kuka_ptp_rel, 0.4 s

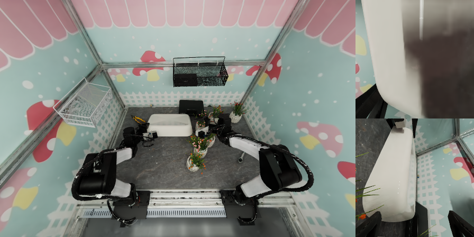R joints 15 93 50 21 -46 -81, 381 -75 190, 42 87 -27, 48 3 88, 91. L joints 2 89 30 37 23 92, 409 256 116, 86 -36 -36, -38 1 -92, 72. Camera -56 44 796, 63 0 -77, -1 -100 0

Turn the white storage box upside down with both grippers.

R: PTP_REL {A1 0.13, A2 -0.10, A3 -0.10, A4 0.25, A5 0.28, A6 0.42}
R: GRIP(91.8)
L: PTP_REL {A1 -0.29, A2 0.06, A3 -0.11, A4 0.31, A5 -0.32, A6 -0.06}
L: GRIP(31.0)
